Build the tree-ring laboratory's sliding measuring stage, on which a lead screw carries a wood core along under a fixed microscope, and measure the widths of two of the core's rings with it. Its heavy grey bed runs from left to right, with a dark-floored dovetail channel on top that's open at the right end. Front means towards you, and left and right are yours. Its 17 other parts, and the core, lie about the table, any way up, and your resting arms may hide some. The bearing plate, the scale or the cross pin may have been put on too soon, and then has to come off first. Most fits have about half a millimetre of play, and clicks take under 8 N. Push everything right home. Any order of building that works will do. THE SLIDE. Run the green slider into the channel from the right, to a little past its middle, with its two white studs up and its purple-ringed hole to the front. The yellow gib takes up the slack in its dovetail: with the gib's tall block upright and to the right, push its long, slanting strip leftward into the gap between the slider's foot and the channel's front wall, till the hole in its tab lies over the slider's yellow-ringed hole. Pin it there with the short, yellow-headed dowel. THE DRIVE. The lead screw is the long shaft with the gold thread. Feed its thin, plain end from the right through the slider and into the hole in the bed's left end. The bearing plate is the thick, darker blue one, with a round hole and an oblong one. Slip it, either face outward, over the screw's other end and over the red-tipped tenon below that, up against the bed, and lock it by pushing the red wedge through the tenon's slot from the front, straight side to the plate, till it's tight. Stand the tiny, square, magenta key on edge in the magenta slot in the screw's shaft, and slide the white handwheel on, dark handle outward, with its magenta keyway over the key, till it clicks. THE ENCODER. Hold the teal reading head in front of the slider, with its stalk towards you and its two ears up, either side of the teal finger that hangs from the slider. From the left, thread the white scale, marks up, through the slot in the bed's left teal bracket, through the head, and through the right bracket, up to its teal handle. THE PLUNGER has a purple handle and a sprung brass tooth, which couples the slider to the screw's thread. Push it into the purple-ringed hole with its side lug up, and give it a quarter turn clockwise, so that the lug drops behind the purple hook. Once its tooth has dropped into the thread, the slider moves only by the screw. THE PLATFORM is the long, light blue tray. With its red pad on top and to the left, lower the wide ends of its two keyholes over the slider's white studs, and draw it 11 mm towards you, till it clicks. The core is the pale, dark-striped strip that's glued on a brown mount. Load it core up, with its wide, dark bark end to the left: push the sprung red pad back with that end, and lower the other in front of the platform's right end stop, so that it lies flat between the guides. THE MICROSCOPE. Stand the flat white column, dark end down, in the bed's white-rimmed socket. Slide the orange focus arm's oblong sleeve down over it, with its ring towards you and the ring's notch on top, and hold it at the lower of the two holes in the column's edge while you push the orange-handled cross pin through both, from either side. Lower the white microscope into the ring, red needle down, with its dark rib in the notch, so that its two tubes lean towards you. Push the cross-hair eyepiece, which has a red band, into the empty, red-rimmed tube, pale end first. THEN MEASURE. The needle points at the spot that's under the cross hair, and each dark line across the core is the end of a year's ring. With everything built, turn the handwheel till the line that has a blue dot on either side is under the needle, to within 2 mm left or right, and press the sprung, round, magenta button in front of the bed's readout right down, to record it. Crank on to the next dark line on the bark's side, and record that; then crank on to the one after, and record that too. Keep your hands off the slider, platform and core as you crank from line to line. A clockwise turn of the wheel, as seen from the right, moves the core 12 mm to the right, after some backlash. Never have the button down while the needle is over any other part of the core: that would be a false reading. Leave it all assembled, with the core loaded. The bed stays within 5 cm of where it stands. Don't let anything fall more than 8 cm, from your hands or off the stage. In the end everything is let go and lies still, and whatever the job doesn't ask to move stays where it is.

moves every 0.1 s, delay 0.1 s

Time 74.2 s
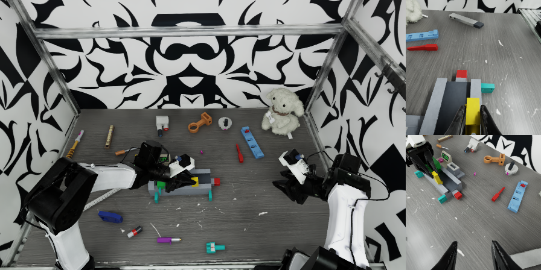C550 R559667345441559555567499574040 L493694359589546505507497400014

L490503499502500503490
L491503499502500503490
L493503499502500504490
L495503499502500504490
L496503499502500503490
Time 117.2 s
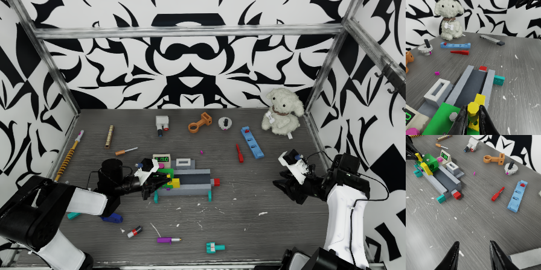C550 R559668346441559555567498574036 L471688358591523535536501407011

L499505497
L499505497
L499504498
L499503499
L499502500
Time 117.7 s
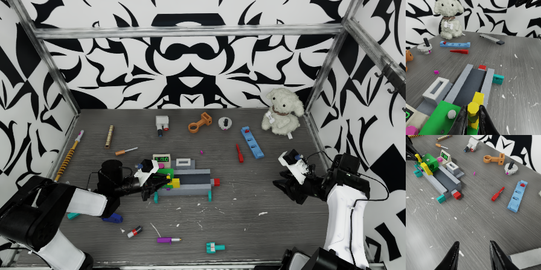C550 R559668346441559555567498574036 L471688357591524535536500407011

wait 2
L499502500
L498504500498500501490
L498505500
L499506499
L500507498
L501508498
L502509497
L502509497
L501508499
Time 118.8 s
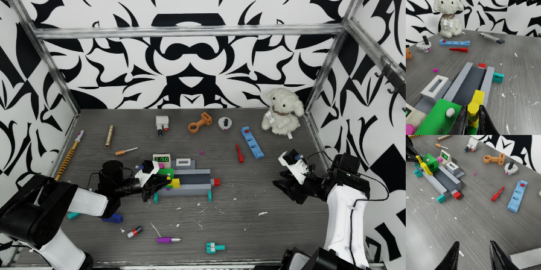C550 R559668346441559555567498574036 L471690357590525535536500407011

L501509499
L501509499
L501508499
L500506499
L500505498
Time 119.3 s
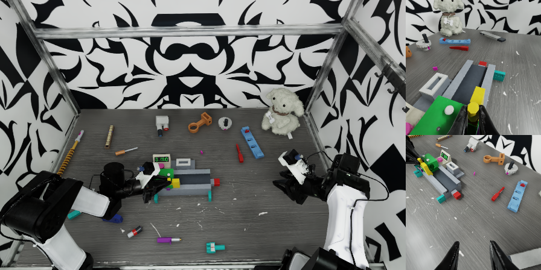C550 R559668346441559555567498574036 L471692357590525536537500407011

L500505498
L500506499
L500506499
L500505499
L500505499497501501490
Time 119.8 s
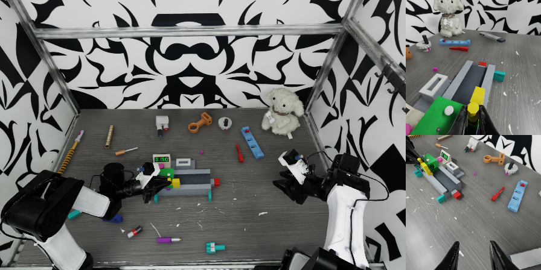C550 R559668346441559555567498574036 L471692357590524536536501407011

L500505499497500501490
L500505499497500501490
L500505499497500501490
L500505499497500501490
L500505499497500501490
L500504499
L500504499
L500504499
L500504499
L500504499
L500504499
L500504499
L500504499
L500504499
L500504498
L500501500500500500490
L500499501
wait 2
L500499501501500500524
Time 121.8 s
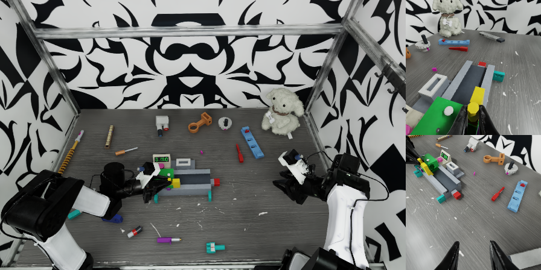C550 R559668346441559555567498574036 L471692357591524535536500407011

L500499501501500500523
L500498501502500500519
L498495506504497500500
L498495506504497500500
L498495506504497500500
L498495506504497500500
L498495506504497500500
L498495506504497500500
L498496505503498500500
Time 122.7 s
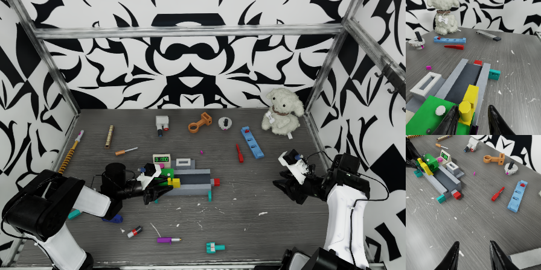C550 R559668346441559555567498574036 L472693355591525532533498406033

L498496505503498500500
L498496505503498500500
L498496505503498500500
L498496505503498500500
L498496505
L498496505
L499496504
L499496504
L499496504
L499496504
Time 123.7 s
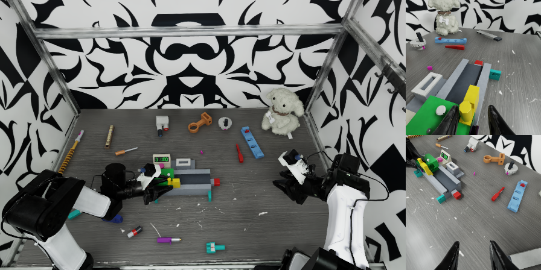C550 R559668346441559555567498574036 L472693355591525533534499406033

L499496504
L499496504
R487501506497496499540 L495494503
R473502512495492497540 L491492502
R464502518493490496535 L487490502
R479501518495495496515 L489491501
R481501519496499496508 L493492492498502499500
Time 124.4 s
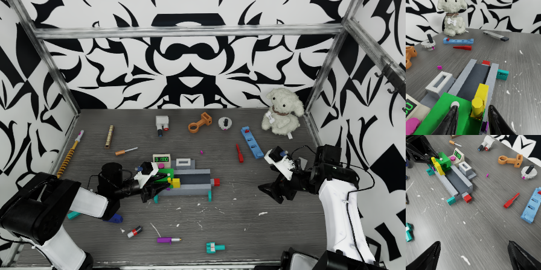C550 R550668346436562545558501581082 L469692358589525538539502408033

R476501518497499496500 L501493478495508498500
R466500519497496496500 L501491473493510498500
R476499518498498497500 L504496472492512498500
R478498519499500497500 L504496471490510499500
R473497517500500497500 L504495470488508499500
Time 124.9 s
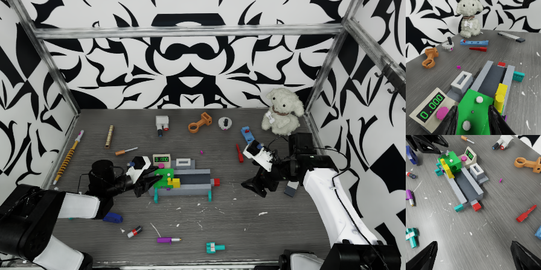C550 R537669351435568533549504587089 L462687362583526550550508414033

R463496517500498496500 L501489470488506500500
R473497516 L504493471489508499500
R476495521501499497500 L502501478486506500509
R475493524500498496500 L499506486484503501509
R467490528500495495500 L496501492484501501505
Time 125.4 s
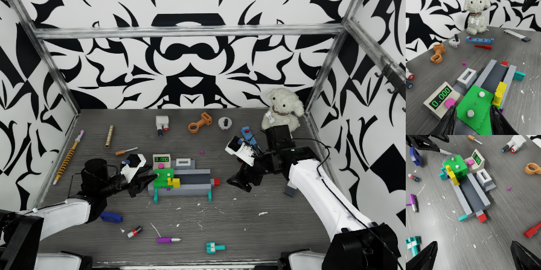C550 R525668354435571527543504590089 L457683361577531556557506418039

R475493520500496496500 L502495491488504499500
R476497517499496495500 L502497496489504499500
R474500515498494493500 L501503501487503499500
R465500520498492492500 L497504509487501500500
R474502514498494494500 L503503503489503498500
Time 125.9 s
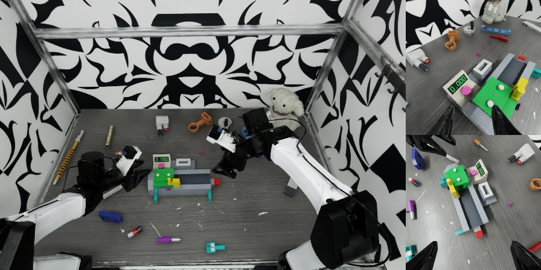C550 R511665361437575520533502594089 L449682367566541563568504427041

R476507510498494494500 L502506502488503499500
R473509508498493493500 L500507502487503499500
R463510512499491492500 L495506510487500500500
R471510508500492493500 L502504503489503497500
R476517505500493493500 L502505501488503497500
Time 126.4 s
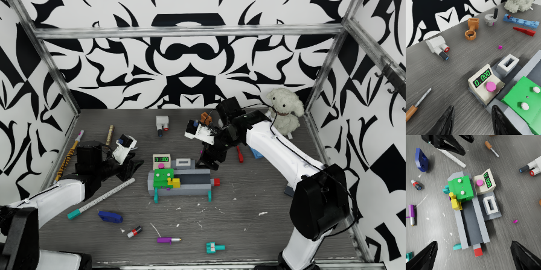C550 R497665365440579511522503598089 L441683376553551568577504437041

R476521503500494493500 L500507501487503498500
R468525505501492493500 L495506507487500499500
R475522504501494495500 L503504501489503497500
R476524502501494495500 L500507501488502497500
R476524503503494495500 L495509503486501498500
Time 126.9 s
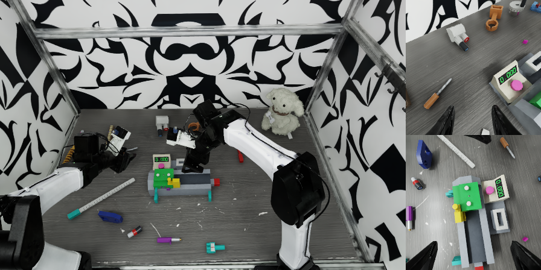C550 R486672364445583504512503599089 L432684382540560569584505447041

R475522505504494496500 L494508504486500498500
R475523503503494496500 L490508504486499498500
R479520503503495497500 L489510502484498499500
R484514507504497498500 L492511500485499498500
R485514506504497499500 L490512499484498498500
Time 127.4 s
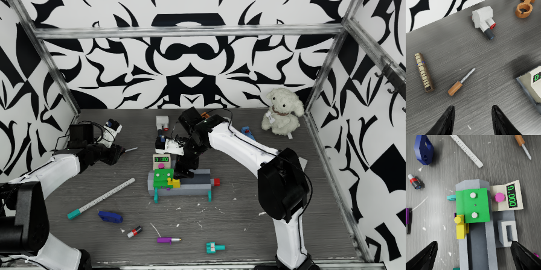C550 R478679363449586500505503600089 L418686389523570567591509459041

R484514505504497499500 L488513497483498498500
R485514505503497499500 L491512497485499497500
R484515505503497498500 L489511496484498497500
R484516504503497498500 L487512493483498497500
R486514504503497499500 L492511493484499496500
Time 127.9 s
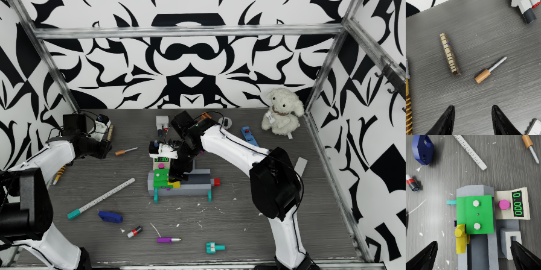C550 R473683362450587499502502600089 L403688392506580560595514472041

R486516503503497499500 L489511491484498496500
R485516503503497499500 L488513488482497497500
R486515504504497499500 L493512490484498495500
R489512505503498499500 L490512488483497496500
R493508506503499499500 L488513484482497496500
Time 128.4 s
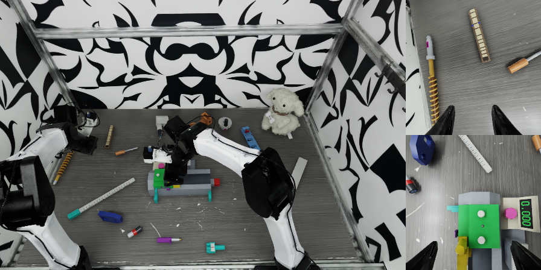C550 R469687360452588498498501600089 L388688392490587547596521483041

R496506508 L492512485484498495500
R497506507 L489513486483497495500
R497507506 L488514486482497495500
R497507506 L493514490483498494500
R497506505 L493519493483497493500
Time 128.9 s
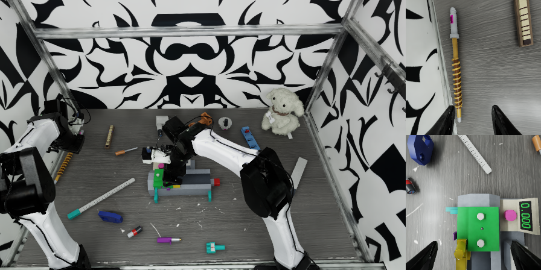C550 R468687361452588499498500600089 L372689389476592531595529491041

R498504504 L496523496484498493500
R499500502 L498525500485498492500
R499498501 L505523498488500491500
L510521497489500490500
L513519496491501489500
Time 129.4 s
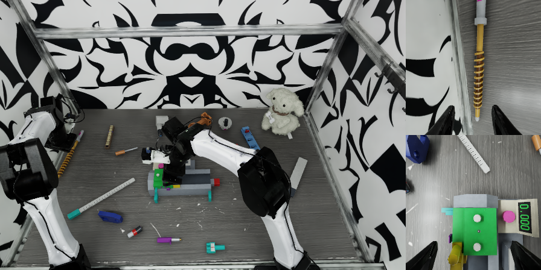C550 R467689362452588500497499600089 L361693391467593516594534494041

L514518499492501489500
L515520498493501488500
L517519498493501488500
L519519498494501488500
L519518498494501488500
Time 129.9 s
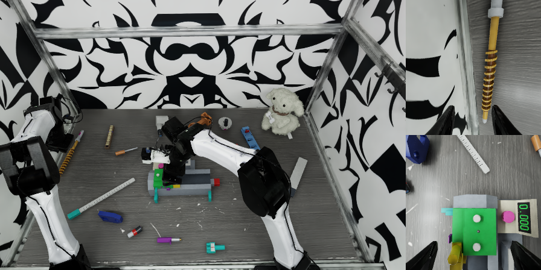C550 R467689362452588500497499600089 L356695391464593509593537494041

L519518499494501488500
L519518499495501487500
L522517498495502487500
L525515497496502486500
L527514498497503486500
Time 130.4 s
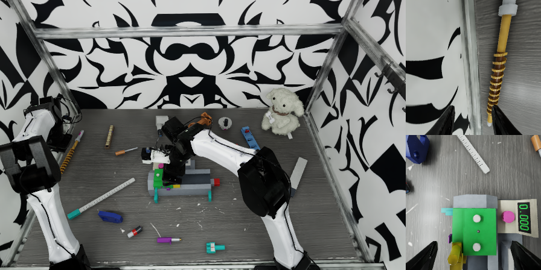C550 R467689362452588500497499600089 L353697392462592506592539495041

L527514499497503486500
L527514499497502486500
L526513500498502486500
L524511501500502488500
L520507501501502490500
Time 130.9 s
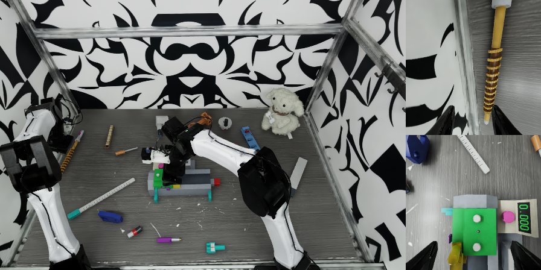C550 R467689362452588500497499600089 L355699390465594503594535493041

L516504503502501492500
L512503502502501494500
L508502501501500496500
L503501500
hold
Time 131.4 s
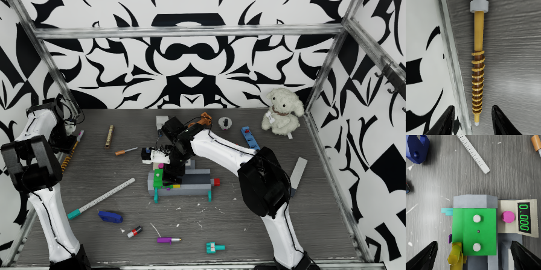C550 R467689362452588500497499600089 L359700391472596504596528492041

hold
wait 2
R496508500
R491515500
R491515500
R490520501
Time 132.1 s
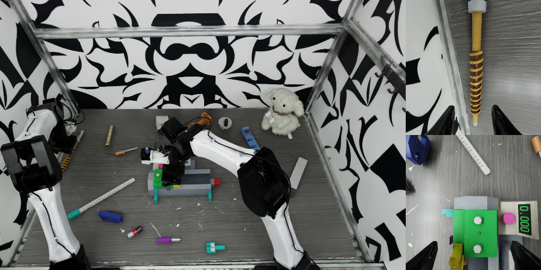C550 R466689361452588500497498600089 L359700391473596504596527493041

R492523502
R493522503
R494522503
R495521502
R495521502
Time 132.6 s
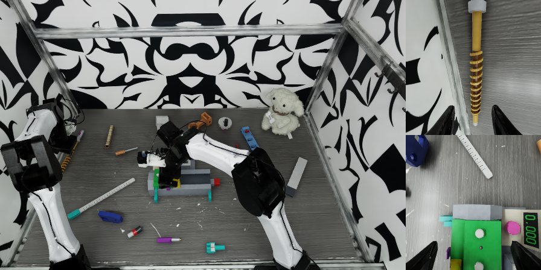C550 R463693361451587500495498600089 L359700391473596504596527493041

R497519502
R498519502
R498520502
R498520502
R499519501
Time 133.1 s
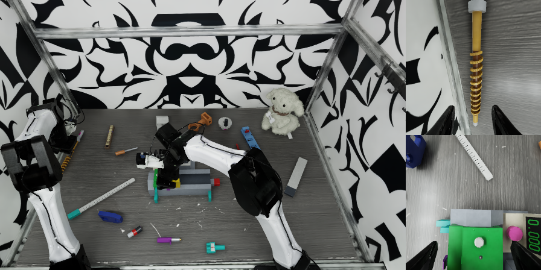C550 R461695361451587500495497600089 L359700391473596504596527493041

R500516501
R501514501
R502514501
R502513501
R502510500
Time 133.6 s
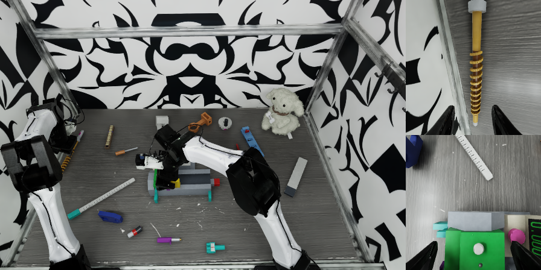C550 R460697362451587500496497600089 L359700391473596504596527493041

R501505500
hold
hold
hold
R500499500500500500465
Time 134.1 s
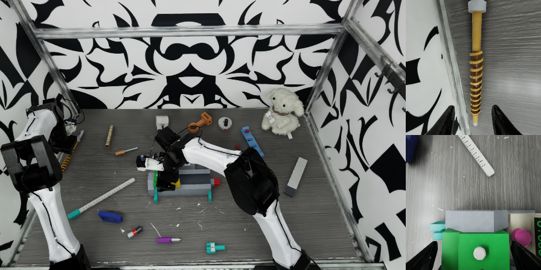C550 R461700362452588500497498600089 L359700391473596504596527493041

R500499500500500500465
R500499500500500500481
R500499500501500500487
R500499500500500500487
R500499500500500500487
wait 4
R505499501
R510500503
R514500503
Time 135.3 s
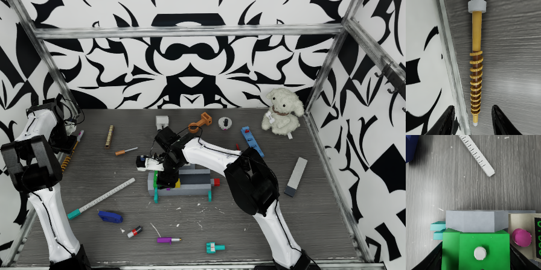C550 R461700362452588500497499600068 L359700391473596504596527493041

R516500501
R519501500
R522501501
R522500502
R525500502499501496490
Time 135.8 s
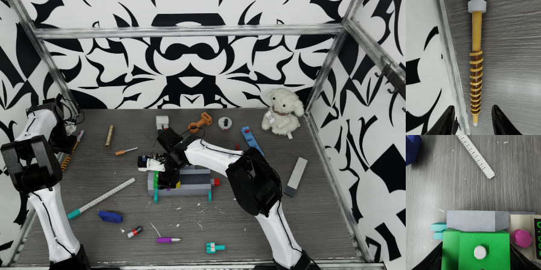C550 R461700361448586500496498600068 L359700391473596504596527493041

R527500501499501495490
R529500501499501495490
R532501501499501494490
R535501501499501493490
R535501501500502492490
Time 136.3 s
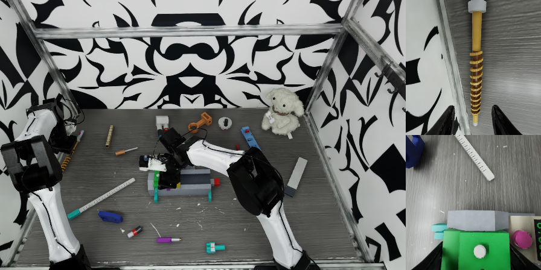C550 R461700361445584499496498600068 L359700391473596504596527493041

R534501501500502491490
R534501502500502490490
R533501502500502490490
R533501502500502490490
R533501502500502490490
R533501502500502490490
R533501502500502490490
R533501502500502490490
R533501502500502490490
R533501502500502490490
R533501502500502490490
R533501502500502490490
R500500500500500500490
hold
hold
R504501502
R504501502
R503501501
R503501501
R503501501
R503501500
R502500500
R500500500
R500500500500500500490
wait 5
R500500500500500500523
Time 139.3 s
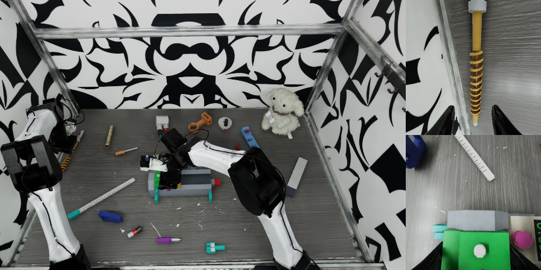C550 R461700361444583499496498600068 L359700391473596504596527493041

R500500500500500500523
R499499499499500501517
R497498499
R496497499
R496497499
R496498499
R496498499
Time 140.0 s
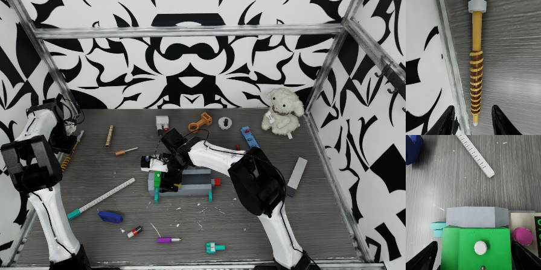C550 R462700361446584500497498600089 L359700391473596504596527493041

R497498500
R498499500
hold
hold
hold
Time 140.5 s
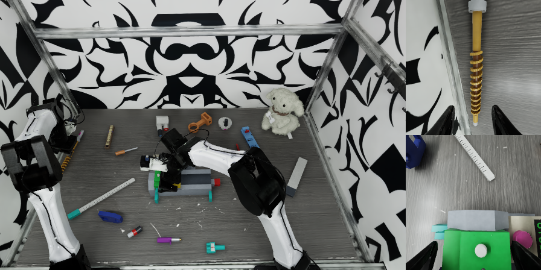C550 R461700361444583499496498600089 L359700391473596504596527493041

hold
R499493499500500499500
R498486498500500498500
R496481500501500493500
R494476504502501490500
R496483504502502490500
R502499497500501491500
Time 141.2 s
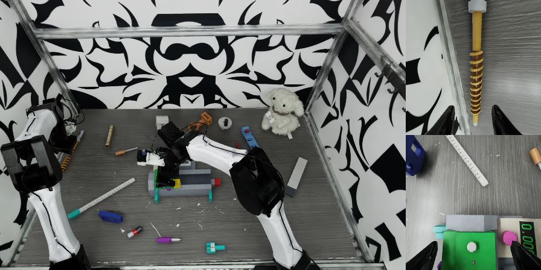C550 R459692364445583501497496600089 L359700391473596504596527493041

R508512492498501491500
R507513495498501492500
R504510497499501494500
R503509497499501495500
R500505498500500497500
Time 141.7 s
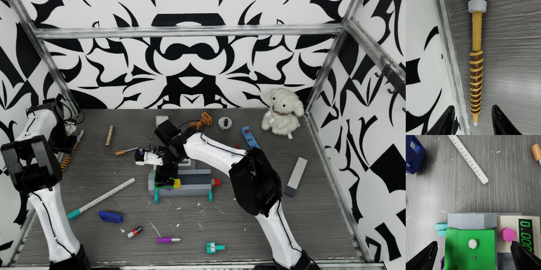C550 R461693363450587501497498600089 L359700391473596504596527493041

hold
R498496501
R498496502
R499497502
R499498501
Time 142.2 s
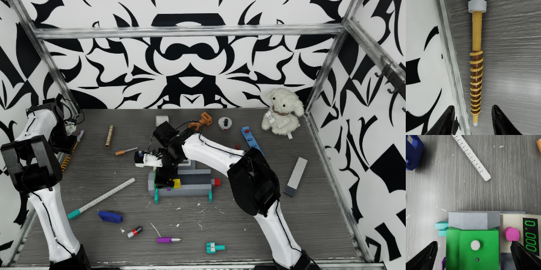C550 R461694362452588501497498600089 L359700391473596504596527493041

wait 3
R500501500
R499501500
hold
hold
R499501500500500500460
R499501500500500500460
R499501500500500500460
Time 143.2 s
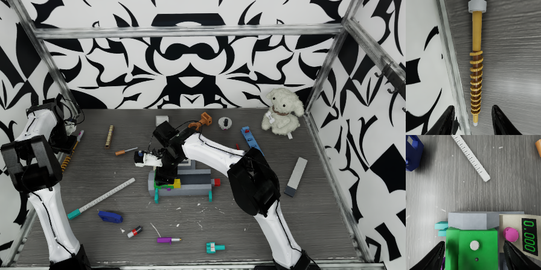C550 R460693362452588501497498600061 L359700391473596504596527493041

R499501500500500500460
R499500500500500500466
R500500501500500500486
hold
hold
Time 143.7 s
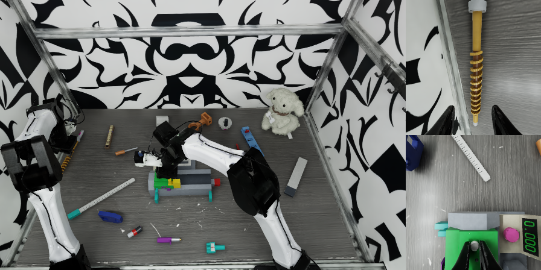C550 R460694362452588501497498600011 L359700391473596504596527493041

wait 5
R502501502
R505502504500501499500
R506502505
R506503504500502498500
R507503503
R509503503
R511503503
R513503503
R514504503
R516504503
R516504503
R516504502
R516504502500501497500
R516504502500501497500
